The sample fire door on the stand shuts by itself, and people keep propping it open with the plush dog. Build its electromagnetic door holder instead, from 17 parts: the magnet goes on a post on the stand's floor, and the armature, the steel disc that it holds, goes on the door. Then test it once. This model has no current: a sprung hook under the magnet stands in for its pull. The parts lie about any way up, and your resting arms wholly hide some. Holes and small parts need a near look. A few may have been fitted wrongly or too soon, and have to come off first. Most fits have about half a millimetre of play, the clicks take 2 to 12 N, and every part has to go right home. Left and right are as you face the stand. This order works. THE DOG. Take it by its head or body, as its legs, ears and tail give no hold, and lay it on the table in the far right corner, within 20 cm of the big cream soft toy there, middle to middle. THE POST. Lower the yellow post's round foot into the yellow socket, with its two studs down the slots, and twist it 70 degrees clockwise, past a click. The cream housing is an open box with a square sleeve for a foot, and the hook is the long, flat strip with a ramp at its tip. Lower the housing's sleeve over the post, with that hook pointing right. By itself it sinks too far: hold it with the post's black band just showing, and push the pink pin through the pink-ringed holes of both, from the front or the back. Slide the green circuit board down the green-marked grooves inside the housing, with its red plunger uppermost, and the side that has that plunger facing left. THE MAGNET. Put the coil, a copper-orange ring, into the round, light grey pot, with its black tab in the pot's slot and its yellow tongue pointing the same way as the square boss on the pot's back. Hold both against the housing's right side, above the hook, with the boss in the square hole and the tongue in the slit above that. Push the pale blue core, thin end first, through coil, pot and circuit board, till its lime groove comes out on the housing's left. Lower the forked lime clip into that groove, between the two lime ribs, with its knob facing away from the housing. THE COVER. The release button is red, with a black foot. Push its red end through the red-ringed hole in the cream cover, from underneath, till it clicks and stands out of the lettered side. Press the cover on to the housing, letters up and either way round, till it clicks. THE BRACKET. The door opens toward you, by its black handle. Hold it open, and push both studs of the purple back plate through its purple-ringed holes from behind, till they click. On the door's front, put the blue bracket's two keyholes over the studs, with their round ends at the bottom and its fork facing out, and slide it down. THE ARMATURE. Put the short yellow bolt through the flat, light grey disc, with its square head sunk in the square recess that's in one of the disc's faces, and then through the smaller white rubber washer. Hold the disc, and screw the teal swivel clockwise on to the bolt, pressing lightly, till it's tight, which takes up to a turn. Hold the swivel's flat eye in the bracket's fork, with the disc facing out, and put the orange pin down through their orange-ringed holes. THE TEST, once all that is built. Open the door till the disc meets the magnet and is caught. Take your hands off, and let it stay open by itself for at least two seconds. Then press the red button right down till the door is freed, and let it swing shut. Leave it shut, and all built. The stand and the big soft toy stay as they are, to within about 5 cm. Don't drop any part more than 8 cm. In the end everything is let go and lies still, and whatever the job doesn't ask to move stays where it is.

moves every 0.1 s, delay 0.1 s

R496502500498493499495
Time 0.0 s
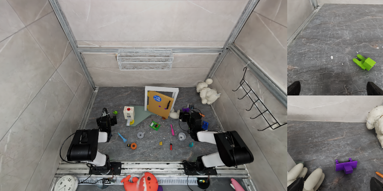C550 R587697378509533594599492493093 L424710372473547584596511525093

R491505499496485497495
R488505499495478496500
R487503498495473496500
R485502498495470496500
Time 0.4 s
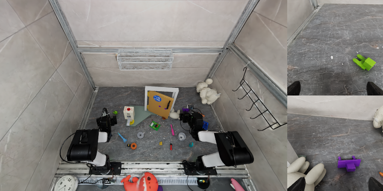C550 R586700378500538592599490504089 L424710372473547584596511525093

R482499498496468497500
R481496499497468497500
R481497498497468497500
R483500496496469497500
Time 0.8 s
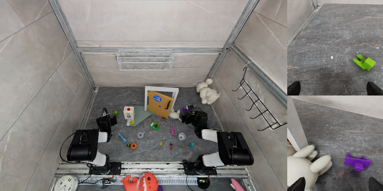C550 R585702377478545587595489529089 L424710372473547584596511525093

R485503494494469498500
R486505493494470498500
R486505491493470498500
R486506489493470499500
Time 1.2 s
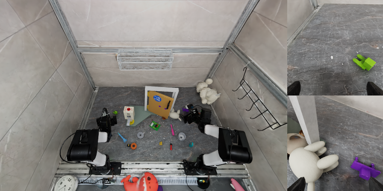C550 R584702377460550577584488552089 L424710372473547584596511525093

R487505488493470499500
R488506487492471500500
R488506485492471500500
R487505484492471501500
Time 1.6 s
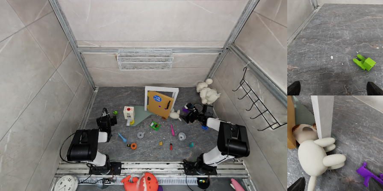C550 R583703378445556562568488572089 L424710372473547584596511525093

R488505482491471502500
R488504481491472502500
R488503480490472502500
R487503479489472501500
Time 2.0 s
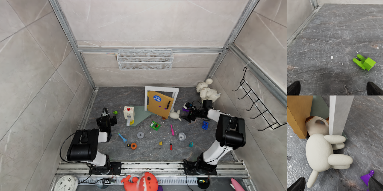C550 R582705378434562543547490587089 L424710372473547584596511525093

R486504480489472500500
R485504482490477502500
R486504484491483503500
R486503486491488503500
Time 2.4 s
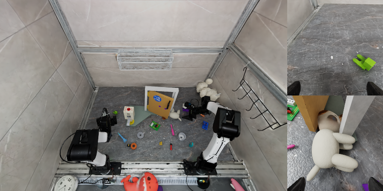C550 R581707379429566525526492596089 L424710372473547584596511525093

R489501489492492503500
R489501491493494503500
R489503491493496503500
R487505491493497503500
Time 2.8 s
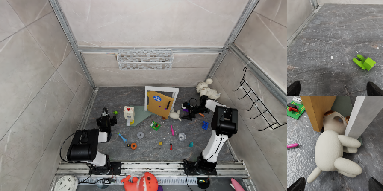C550 R580708379427566518518493598089 L424710372473547584596511525093

R488504492493498503500
R491502492494499503500
R493502492494499503500
R494502492494500503500
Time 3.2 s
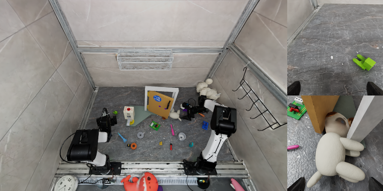C550 R578708379427566517516494598089 L424710372473547584596511525093

R494502491493500503500
R494502491493500503500
R495501491493500503500
R495500493495500503500
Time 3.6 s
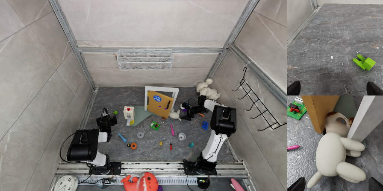C550 R578709378426566515516495599089 L424710372473547584596511525093

R497499496497500502500
R498497499
R499498500
R499498501
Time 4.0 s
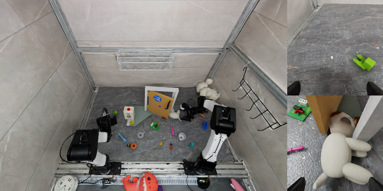C550 R577709377426566513516500599089 L424710372473547584596511525093

R499498502
R499498502
R499498502
R499498502
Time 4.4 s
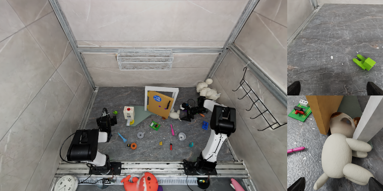C550 R577709377425565512516500599089 L424710372473547584596511525093

R500499501
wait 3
R498504500500500500500
R497507498
R494510498
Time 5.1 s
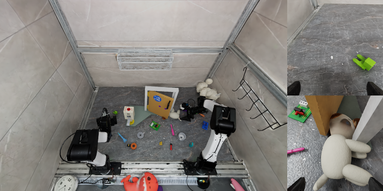C550 R576709377425565513516499599089 L424710372473547584596511525093

R492513497
R491514497
R491514498
R492514498498501501500
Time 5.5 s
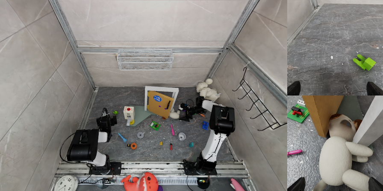C550 R574711377425565513516498599089 L424710372473547584596511525093

R492514497
R492514497
R492514497
R491513498
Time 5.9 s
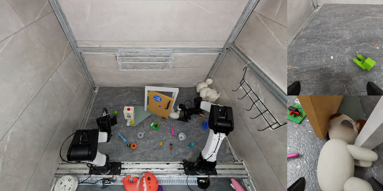C550 R572714378425565513516499599089 L424710372473547584596511525093

R491513498
R491512498
R492512498
R494510497
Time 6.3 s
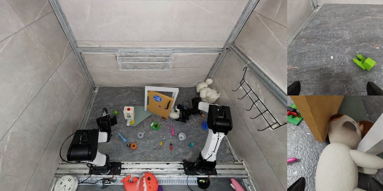C550 R569716378425565513516500599089 L424710372473547584596511525093

R495510498
R494509499499500500500
R495509499
R495508499
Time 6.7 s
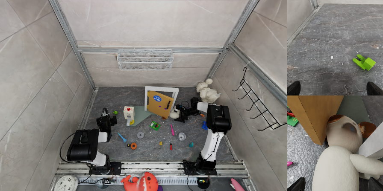C550 R567717379425565513516500599089 L424710372473547584596511525093

R496506500500500499500
R498505500
R499505499
R500505499
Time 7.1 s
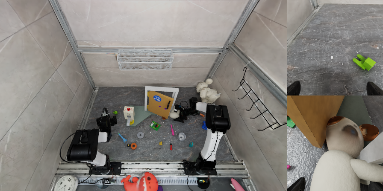C550 R565718379425564512516499599089 L424710372473547584596511525093

R501505498
R501505498
R501505498
R501505498
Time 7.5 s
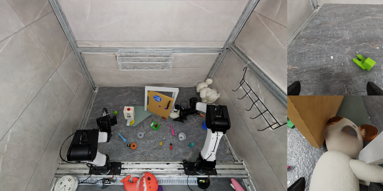C550 R565718379425564513516499599089 L424710372473547584596511525093

R501505497
R501504497
R501502498
hold
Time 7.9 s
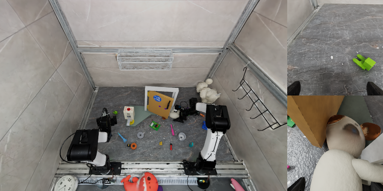C550 R565719379425564512516500599089 L424710372473547584596511525093

R501501500500500500460
R501501500500500500460
R501501500500500500460
R501500500500500500460
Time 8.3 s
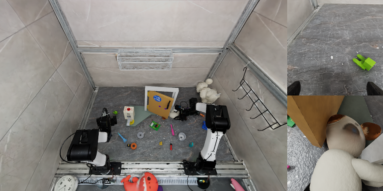C550 R565719379425564513516500599051 L424710372473547584596511525093

R501501500500500500460
R501500500500500500460
R501501500500500500460
hold
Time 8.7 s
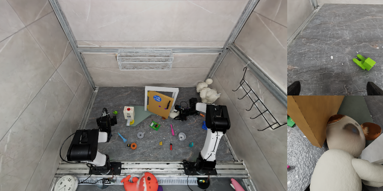C550 R565719379425564513516499599050 L424710372473547584596511525093

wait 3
R503500499
R505499498
R506499498
R507497498
R510496497
R511496496
R512495496
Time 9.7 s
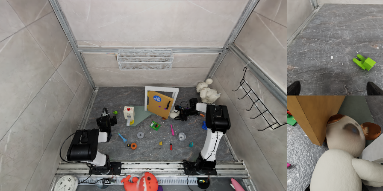C550 R566719378424564512515499599050 L424710372473547584596511525093

R513495497
R513494498
R514494500
R514494500
